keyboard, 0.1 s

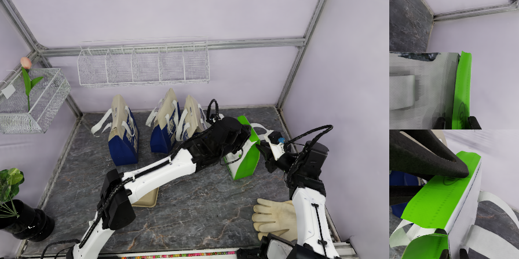R 226 596 419, -55 26 80, 78 -18 60, 8. L 176 555 459, 65 33 68, 33 -93 14, 22. Camera 824, -1 77 64, 100 2 0

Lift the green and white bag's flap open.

R> x1 L> a1 f2 x9
